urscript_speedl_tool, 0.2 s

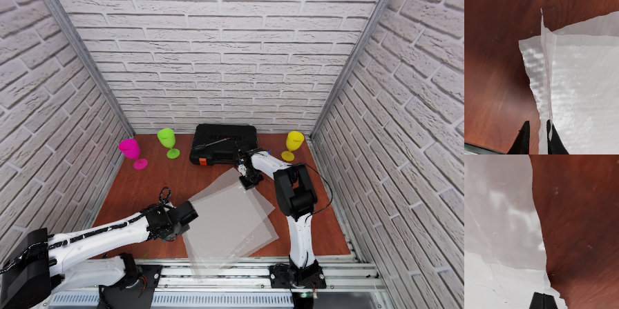R 101 789 423, 1 100 -3, 88 1 47, 0. L -211 744 214, -6 96 27, 88 -7 46, 17. Camera 805, 1 78 63, 100 -1 0

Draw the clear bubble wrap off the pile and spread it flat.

speedl(in_tool([0.000, 0.000, 0.000, 0.00, 0.00, 0.00]), a=5) # right
rq_move(255) # right
speedl(in_tool([0.004, 0.009, -0.001, -0.04, -0.01, -0.01]), a=5) # left
rq_move(255) # left
